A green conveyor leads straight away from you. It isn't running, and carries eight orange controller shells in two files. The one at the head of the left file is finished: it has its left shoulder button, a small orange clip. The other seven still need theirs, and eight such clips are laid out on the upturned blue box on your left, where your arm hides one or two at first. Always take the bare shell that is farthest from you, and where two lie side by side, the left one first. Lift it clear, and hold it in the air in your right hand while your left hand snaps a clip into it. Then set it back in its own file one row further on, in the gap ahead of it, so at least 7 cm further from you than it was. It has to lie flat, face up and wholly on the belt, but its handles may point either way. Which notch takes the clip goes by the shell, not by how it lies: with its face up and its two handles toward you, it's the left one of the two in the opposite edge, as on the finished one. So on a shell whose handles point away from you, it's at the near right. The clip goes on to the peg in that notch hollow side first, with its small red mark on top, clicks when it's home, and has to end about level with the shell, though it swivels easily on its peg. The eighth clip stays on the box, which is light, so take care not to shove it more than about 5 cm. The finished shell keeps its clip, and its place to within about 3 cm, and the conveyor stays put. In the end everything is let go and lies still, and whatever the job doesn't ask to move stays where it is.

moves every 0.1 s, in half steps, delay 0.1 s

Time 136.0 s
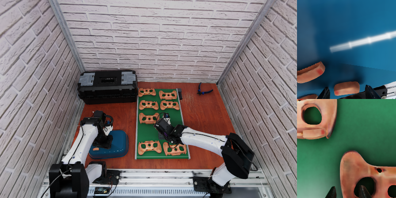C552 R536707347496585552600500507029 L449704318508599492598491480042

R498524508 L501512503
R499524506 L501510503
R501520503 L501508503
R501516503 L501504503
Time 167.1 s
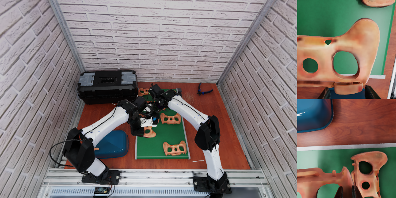C552 R506692361453588495502507600012 L497688335528596495515491401041

R525482490508540502490 L395474473501454510500
R532472489515558502490 L378488466492438514500
R530468497518570504490 L372500460485428517500
R532474501520578503490 L371512454481422516500
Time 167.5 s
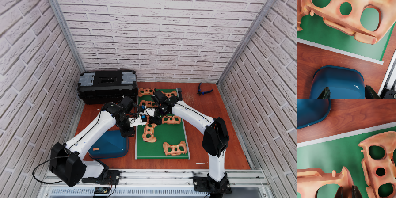C552 R512694356455589501521509597012 L483684332527596502536492407041

R535480507520584503490 L370518452479420515500
R538484511518588501490 L370520452479420515500
R539484512518590501490 L371520450478422517500
R537486516520590503490 L379522450478424517500
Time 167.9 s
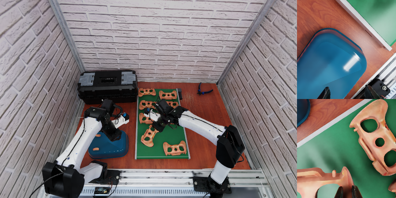C552 R518696350462591519555505583012 L463686327522598503572486432041

R537490516520592503490 L384526448476426516500
R534496518521592501490 L397536449477426514500
R527500521521594501490 L407542453477426514500
R525504524521592501490 L427546458479434515500
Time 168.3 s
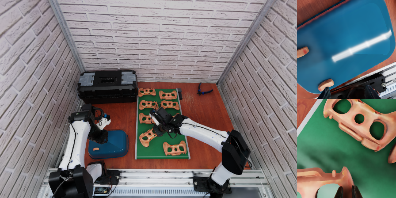C552 R523699348476591534583501556012 L445691322517599500594484470041

R524510526519592500490 L439544470482440515500
R525526524515582498490 L455536482487454513500
R524532522515572495490 L465530488490464513500
R520524521516554496490 L476518493494478510500
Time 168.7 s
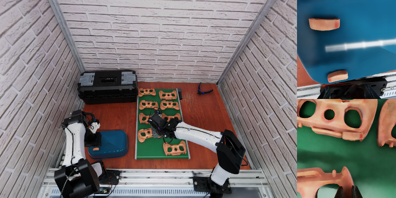C552 R526705347494590543599499516012 L436697317514599496599486501041

R514516523516540496490 L485510493495486509500
R509512524516526496490 L489506491496492507500
R507512523515516495490 L492506490496494507500
R505508522515508495490 L492506490496496507500
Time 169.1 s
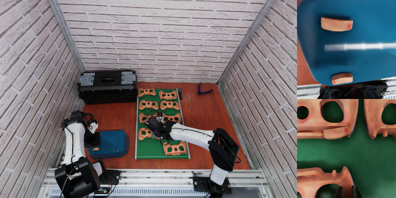C552 R527709348500589545600499501012 L435698318513599496599487505041

R505504519515506495490 L492506490496496507500
R507500519513504494490 L494504491497496505500
R507498519514504492490 L497502493
R508498517512504491490 L498500496
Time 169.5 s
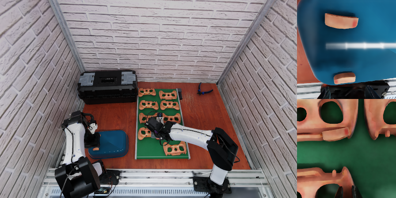C552 R526710348500589546600500500012 L434698317511599494599489507041

R510498515512504491490
R510498515512504491490
R508498514510502492490
R507496511508502495490
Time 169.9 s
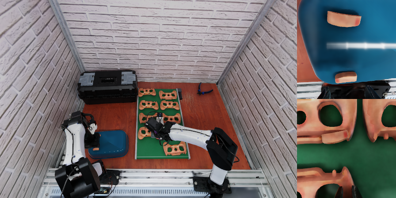C552 R526710349501588548600499499012 L434698316510599494599490508041

R505496508505502496490
R502496504
hold
hold
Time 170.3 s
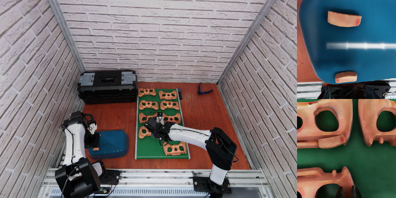C552 R527709350504586550600496498012 L434698316510599495599491508041

hold
hold
R498494499499500502514
R498492499499498502512
R498482499499498502512
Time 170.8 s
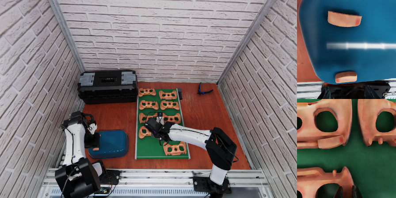C552 R528709350504586550600496498023 L434698316510599495599491508041

R498472499
R501448491
R501428482
R511414455501494503505
